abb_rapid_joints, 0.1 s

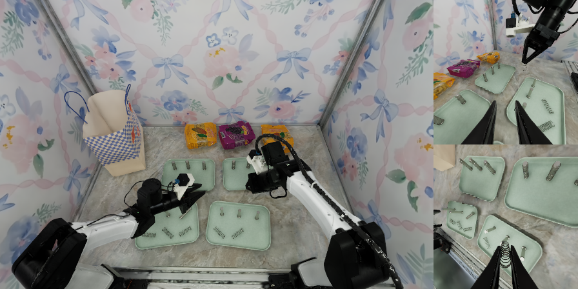R joints 15 80 64 -49 -20 5, 297 -165 157, 28 44 -85, 29 -89 -36, 17. L joints -33 83 30 38 29 8, 287 17 164, 43 -87 -22, -90 -44 0, 30. Camera -103 -56 878, 64 1 -76, -3 -100 -3
T_ROB_R: MoveAbsJ [14.8,80.2,63.7,-49.1,-20.3,4.8], vmax, fine, tool0;
T_ROB_R: g_MoveTo 16.5;
T_ROB_L: MoveAbsJ [-33.3,83.1,30.3,38.3,29.3,8.5], vmax, fine, tool0;
T_ROB_L: g_MoveTo 29.8;

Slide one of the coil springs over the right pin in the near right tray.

T_ROB_R: MoveAbsJ [9.6,75.5,58.6,-51.3,-22.6,5.2], vmax, fine, tool0;
T_ROB_R: g_MoveTo 0.0;
T_ROB_L: MoveAbsJ [-33.0,83.8,29.3,37.9,29.5,8.5], vmax, fine, tool0;
T_ROB_L: g_MoveTo 31.0;
